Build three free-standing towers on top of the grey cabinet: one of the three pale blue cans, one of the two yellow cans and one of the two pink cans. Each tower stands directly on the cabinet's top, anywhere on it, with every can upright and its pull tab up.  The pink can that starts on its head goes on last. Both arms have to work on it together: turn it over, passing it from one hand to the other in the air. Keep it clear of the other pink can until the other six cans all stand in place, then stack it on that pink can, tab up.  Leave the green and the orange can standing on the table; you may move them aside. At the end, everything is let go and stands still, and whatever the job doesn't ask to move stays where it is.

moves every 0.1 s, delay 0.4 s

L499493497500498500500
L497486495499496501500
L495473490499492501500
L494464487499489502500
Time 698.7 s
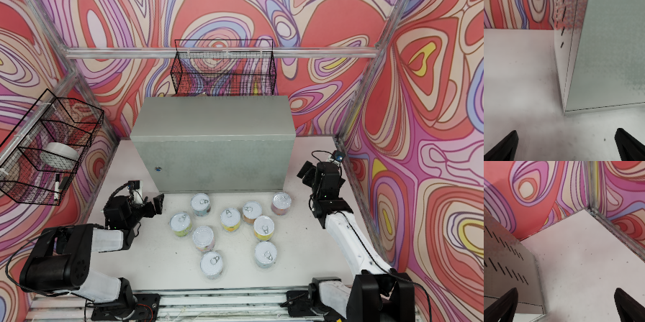C551 R567671378523544587588528462093 L408705374516542589599491487093

L493462485497486502500
L491466485495484502500
L491472485493483501500
L492478484491482501500
L494483484491482501500
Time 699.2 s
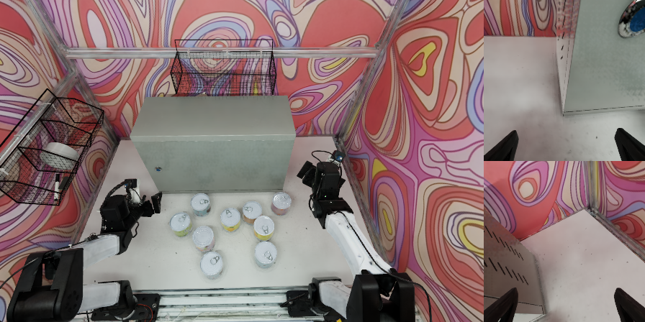C551 R567671378523544587588528462093 L408696370511541591599492491093

L496484485492481502500
L500485486493480502500
L504485487494478502500
L514488489495476502500
L521493490496473503500
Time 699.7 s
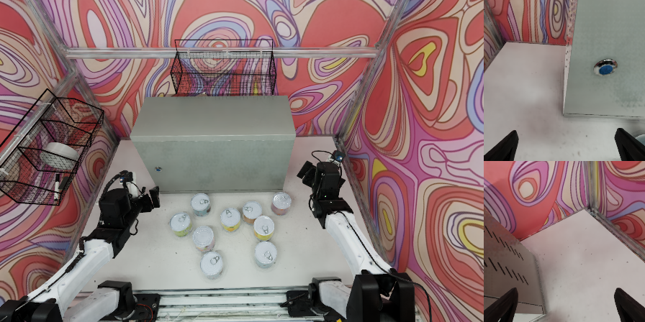C551 R567671378523544587588528462093 L410683366498544590600493506093

L526503493496472503500
L525507494497471503500
L524509496499471503500
L525509496501473503500
L528511497501475504500
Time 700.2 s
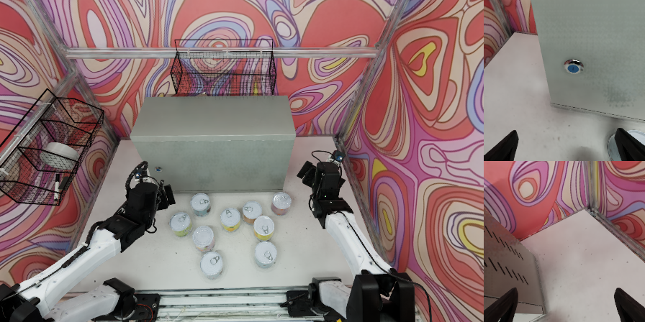C551 R567671378523544587588528462093 L424679363484552584598496521093

L529513497501477504500
L528514497501479505500
L526514495501480506500
L515510494501484507500
L507505494501487507500
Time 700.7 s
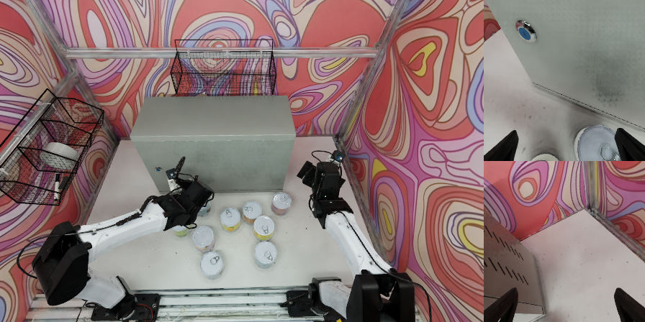C551 R567671378523544587588528462093 L444686364466558574590498543093

L493498493502491508500
L488493494502494509500
L486493495501497510500
L487493496501498510500
L489493497501499510500
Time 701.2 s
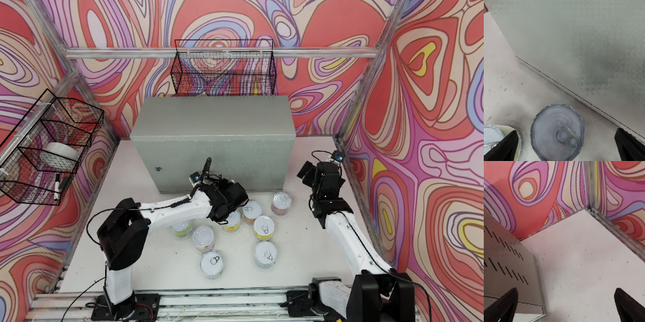C551 R567671378523544587588528462093 L460694365455560566581496559093

L490493498501500510500
L492494498501500509500
L494496499501500507500
L496498499500500504500
L497499499
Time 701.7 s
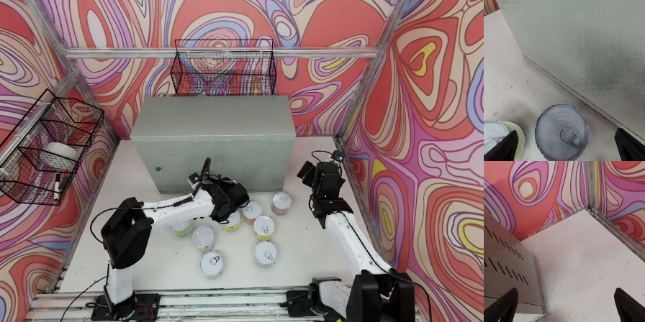C551 R567671378523544587588528462093 L459693364451559564578497562093

hold
hold
hold
hold
L499509506
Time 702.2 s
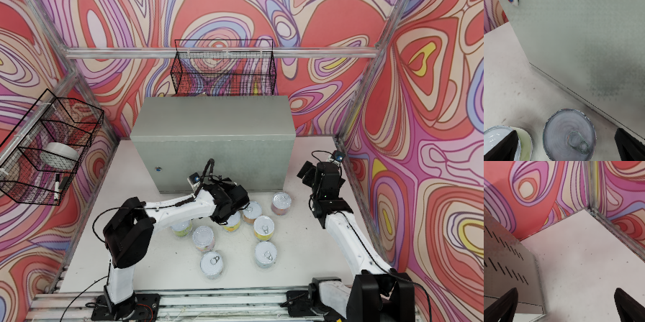C551 R567671378523544587588528462093 L457692364447555565578502562093

L498517512
L498526512
L497533511
L498526507
L500523506
L500520504
L498522503
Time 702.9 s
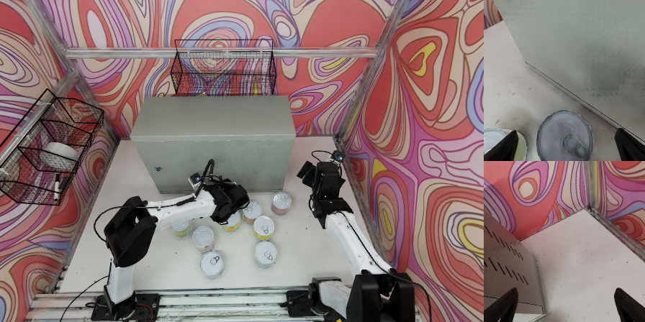C551 R567671378523544587588528462093 L457695366448555565579501562093

L497519502
L498517503
L498514503
L497515502
L496517501
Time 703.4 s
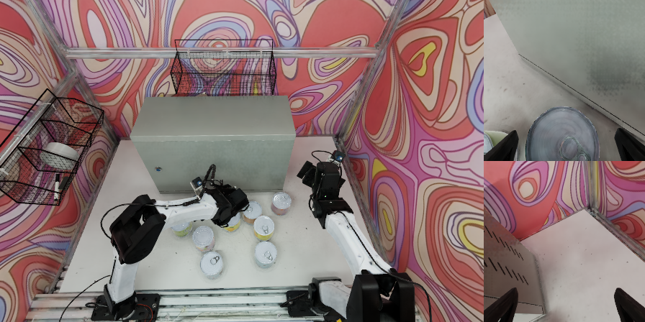C551 R567671378523544587588528462093 L457702367448555565579501561093

L496517501
L496517502
L497513502
L496510502
L496508501
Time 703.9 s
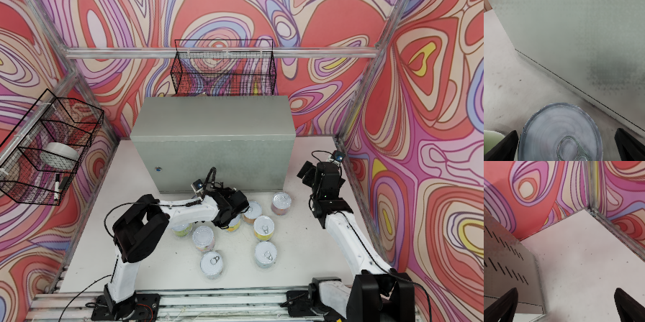C551 R567671378523544587588528462093 L457706367449555566579501561093

L496508501
L495507501
L495507501
L496507501
L498505500
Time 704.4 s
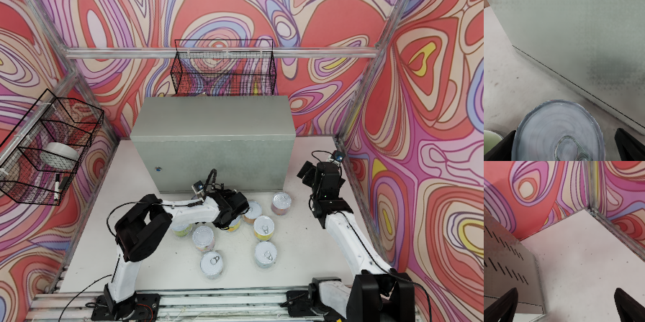C551 R567671378523544587588528462093 L458708367449555566579500561093

L500503500
hold
hold
hold
hold
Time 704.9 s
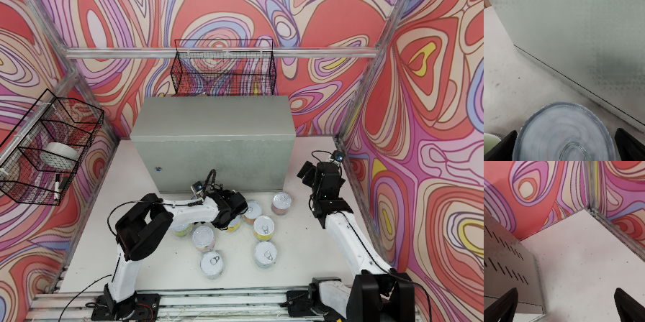C551 R567671378523544587588528462093 L456709367448555565579502562093

L501500499500500500465
L501500499500500500465
L501500500500500499481
L501500500500500499485
L501500500500500499484
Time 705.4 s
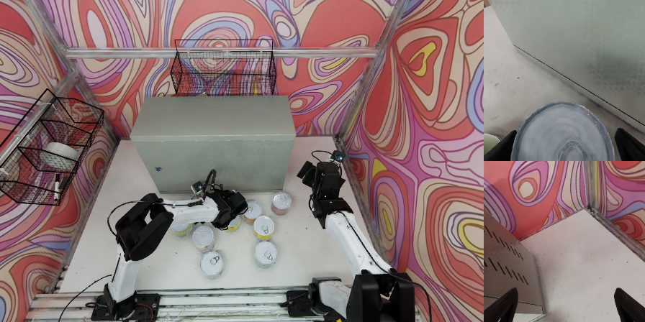C551 R567671378523544587588528462093 L456709367448555565579502562085

L501500500500500499484
L501488499
L501475499
L501454500
L501433501
L497412502504503499490
L491400502506505499490
L479399500506510501490
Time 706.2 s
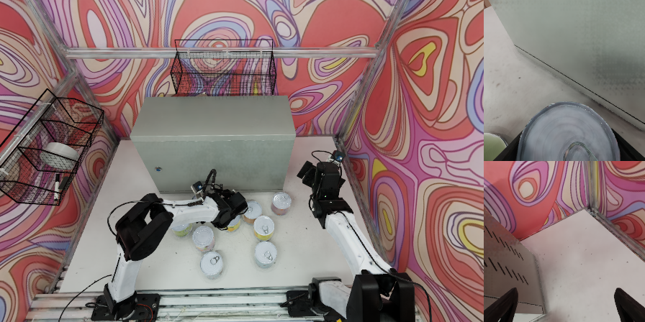C551 R567671378523544587588528462093 L456709367447556564579504562075

L471404501505514502490
L466411503505517504490
L466418503505519504490
L470421504506521503490
L474420505506523502490
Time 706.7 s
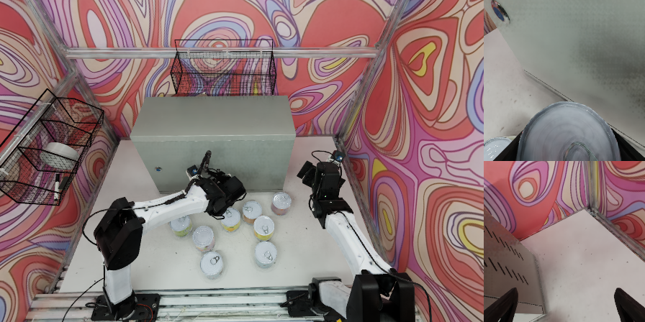C551 R567671378523544587588528462093 L455684367453558567582501557075

L474415506508524501490
L473410506509525500490
L477408506510525499490
L481406506512525497490
L484412503512524497490
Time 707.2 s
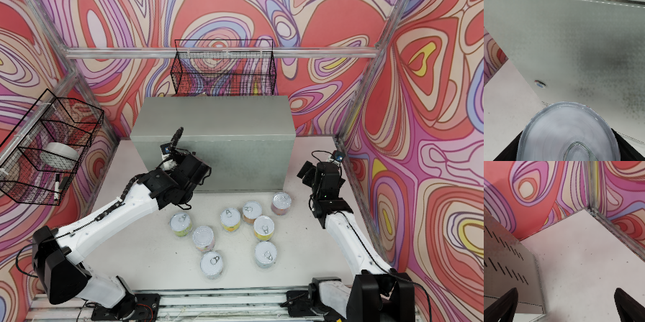C551 R567671378523544587588528462093 L440658367467556576593505537075

L485419500511524497490
L488424498511523497490
L490426498512522497490
L495430505512521497490
L498436513512520497490
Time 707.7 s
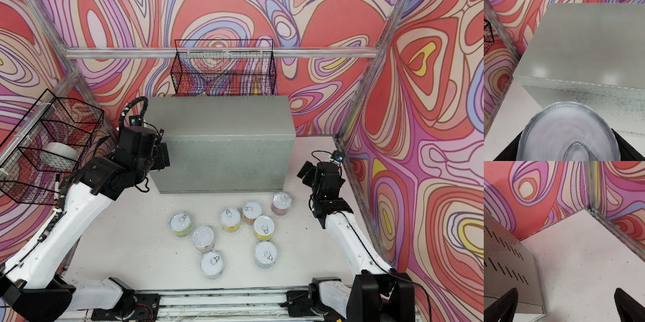C551 R567671378523544587588528462093 L428633370485555582599505515075

L504448532512518497490
L509456546513516497490
L516466559515513497490
L519471565517510497490
L517479551515507497490
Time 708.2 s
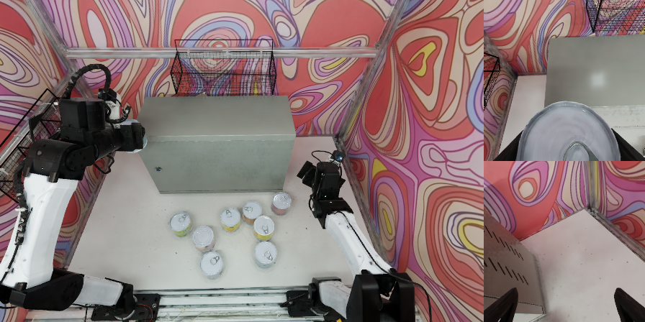C551 R567671378523544587588528462093 L419615374501554584600502497075

L512478539515505497490
L508474520514504497490
L506482509509503498490
L505487507507503498490
L505492506505503498490
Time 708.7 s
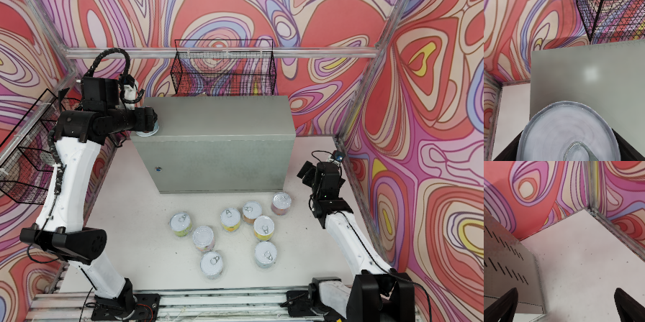C551 R567671378523544587588528462093 L422622396510559580599501487075

L505496506503503498490
L504501505501502499490
L504500505
L504500505
L504500505501502498490
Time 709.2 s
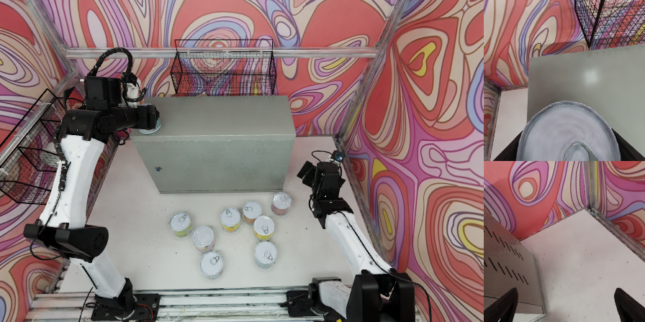C551 R567671378523544587588528462093 L423622398511557581599501486075

L504500505
L504500505
L504500504
L504500504
L503500503
L503500502
L502500501
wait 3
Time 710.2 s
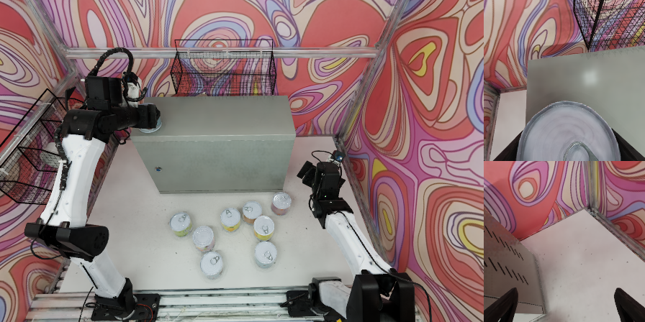C551 R567671378523544587588528462093 L423622399511556582599501486075

hold
L501500500500500500520
L501500499500500500520
L500500499500500500515
L498493498
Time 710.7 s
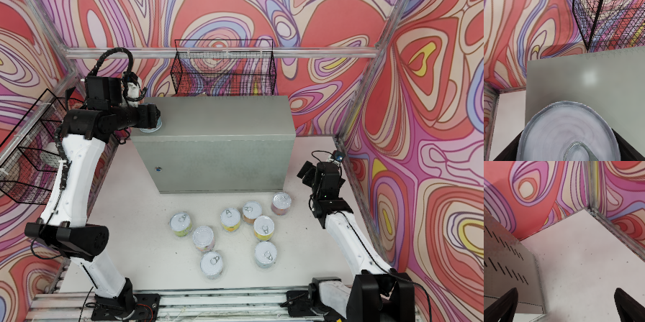C551 R567671378523544587588528462093 L424622399512556582599501485075

L498487497504499501500
L498487497504499501500
L496486485504499501500
L493484473504499501500
L491482453504499501500
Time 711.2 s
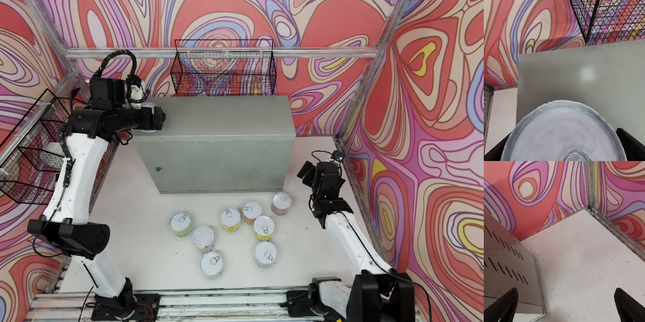C551 R567671378523544587588528462093 L425626400514559579599499484093

L489476440506499501500
L495482433507500500500
L502490433506501500500
L519510446506503500500
L534523461507504500500
L543537469507504499500
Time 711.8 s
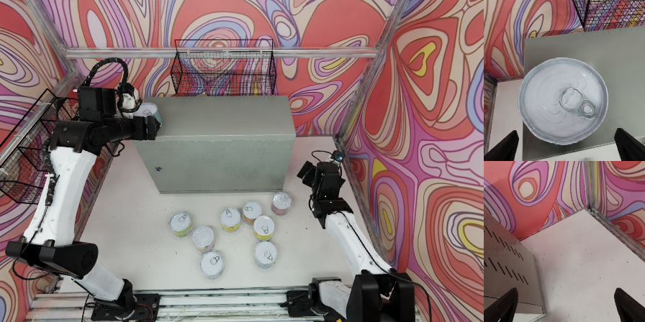C551 R567671378523544587588528462093 L422624385513559579599499484093

L544539472509502498500
L542534469512501497500
L540528467514500495500
L536526465515499494500
L533527464514498493500
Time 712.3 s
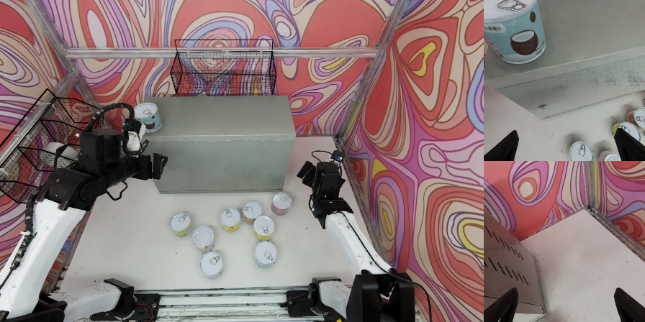C551 R567671378523544587588528462093 L434635360521559578597501474093

L530531462513497493500
L527532460512496493500
L524534459511496492500
L521535458511495492500
L517536456511495491500
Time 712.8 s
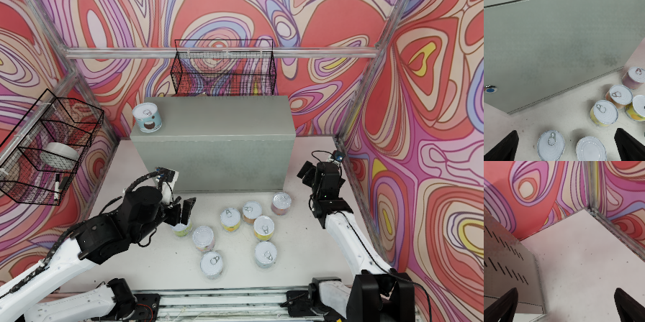C551 R567671378523544587588528462093 L454655340532552579592503461093

L515538455510495490500
L511541458509495490500
L509546462509495491500
L505543478508494491500
L502538491506493490500
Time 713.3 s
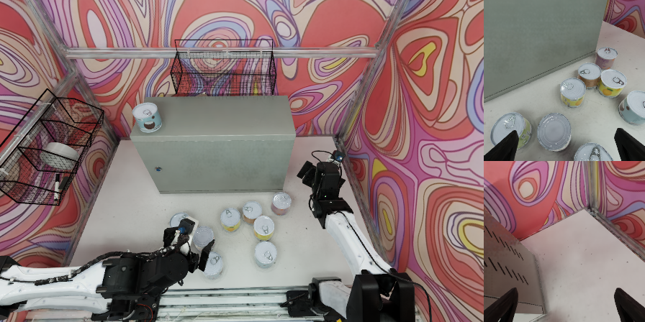C551 R567671378523544587588528462093 L467674317543543579587505451093

L499522503504493489500
L500512506504494491500
L499502506504496493500
L498499505504496496500
L495498505504497499500
